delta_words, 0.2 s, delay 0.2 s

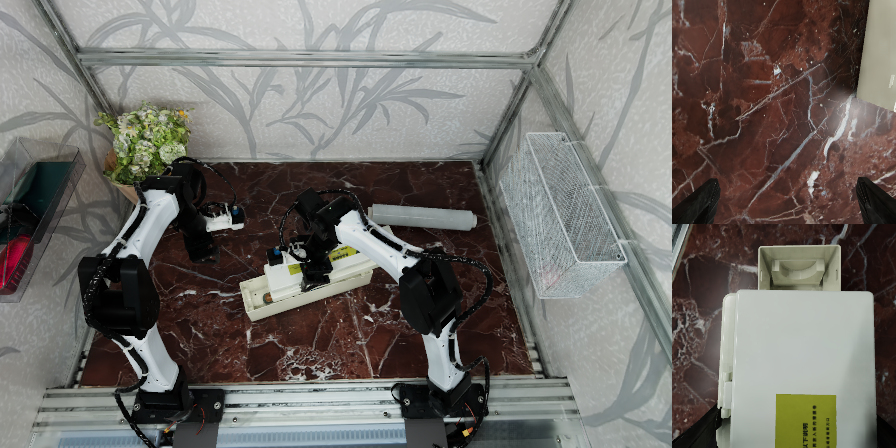R -66 865 414, -43 88 -18, -33 3 94, 85. L -295 862 488, 16 99 4, 34 -2 -94, 94. Camera 991, 2 84 54, 100 -3 0

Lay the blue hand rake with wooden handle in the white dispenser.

R left 23 down 8 away 3 tipaway 2 close 40 L right 0 open 1
